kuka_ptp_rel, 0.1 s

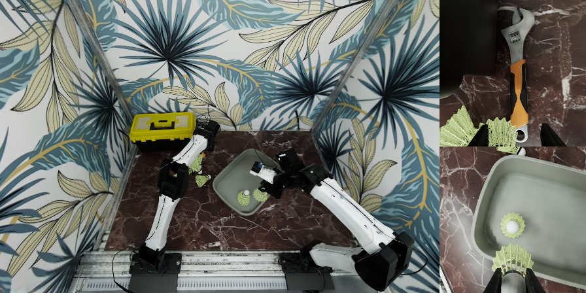R joints 27 73 68 -58 -17 -31, 247 -124 206, 24 47 -85, 89 -46 -1, 23. L joints -23 140 128 -56 -21 -24, 542 140 80, 45 19 -88, 12 -98 -15, 46. Camera -88 63 897, 62 -2 -79, -1 -100 2

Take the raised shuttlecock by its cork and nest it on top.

R: PTP_REL {A1 1.59, A2 2.15, A3 1.58, A4 1.04, A5 0.66, A6 1.34}
R: GRIP(17.2)
L: PTP_REL {A1 0.00, A2 0.00, A3 0.00, A4 0.00, A5 0.00, A6 -0.05}
L: GRIP(45.8)
